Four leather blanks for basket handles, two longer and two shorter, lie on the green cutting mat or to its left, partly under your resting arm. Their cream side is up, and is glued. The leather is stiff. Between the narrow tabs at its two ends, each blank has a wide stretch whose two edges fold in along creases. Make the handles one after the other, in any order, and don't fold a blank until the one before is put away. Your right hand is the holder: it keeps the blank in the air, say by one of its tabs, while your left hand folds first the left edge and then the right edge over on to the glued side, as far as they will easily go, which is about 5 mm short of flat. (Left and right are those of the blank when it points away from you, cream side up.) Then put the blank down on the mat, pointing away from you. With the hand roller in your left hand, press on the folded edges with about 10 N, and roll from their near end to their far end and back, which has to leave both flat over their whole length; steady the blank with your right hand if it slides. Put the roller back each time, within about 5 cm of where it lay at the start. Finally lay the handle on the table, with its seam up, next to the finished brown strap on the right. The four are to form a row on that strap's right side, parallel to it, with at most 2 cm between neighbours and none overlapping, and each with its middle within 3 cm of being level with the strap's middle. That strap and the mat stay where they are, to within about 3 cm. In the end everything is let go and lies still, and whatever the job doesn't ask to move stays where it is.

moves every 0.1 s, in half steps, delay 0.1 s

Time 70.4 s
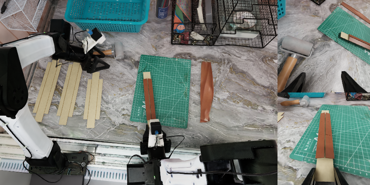C569 R510679286491544590600504508029 L466668352577562511531478408064

R513520491501496484490 L493510587547542504500
R513518491500496482490 L493512579534526501500
R515516491500496482490 L492510573526516500500
R515516491500496482490 L496502547516510499500
R513516491500494482490 L499494530512506497500
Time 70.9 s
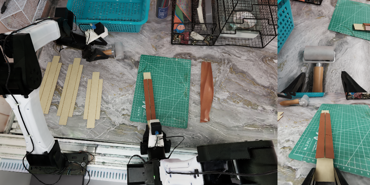C569 R510680286491543590600505508029 L465672366577563510516496401064

R511514491501496484490 L501490516510504497500
R509508493499496488490 L501490514508502497500
R508506495499498490490 L501490516508500497500
R504504498 L501490516508500497500
R500504498 L501490516508500497500
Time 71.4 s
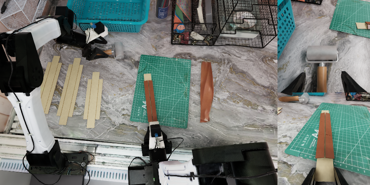C569 R512681285492543590600498510029 L464672366577563509514497401064

R498504498 L501492514508500497500
R498504498 L501494510506500497500
R498504498 L501496506
R498504498
R496504498
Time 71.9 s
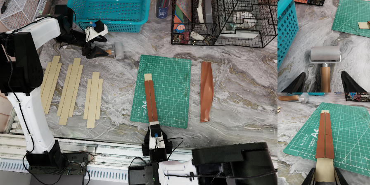C569 R512681285492543590600498510029 L464671368577563511514500401064

R498502498
hold
hold
hold
hold
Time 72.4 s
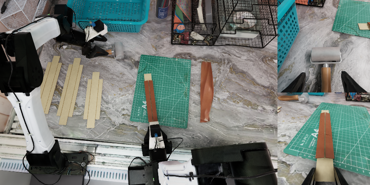C569 R512681285492543590600497510029 L465671368578562511514500401064

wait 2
R500504500 L506512501502500500500
R500504500 L512524505504502500500
R500504500 L516540499
R500504500 L519552488
L515552485496502500500
R502504500 L515546485494502501500
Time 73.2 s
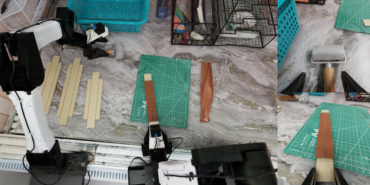C569 R512681285492543590599497510029 L465677369578562512514502401064

R502504500 L515534489
R502504500 L515526485
R504504500 L513518485
R504504500 L513516483494500501500
R504502500 L513514485494500501500
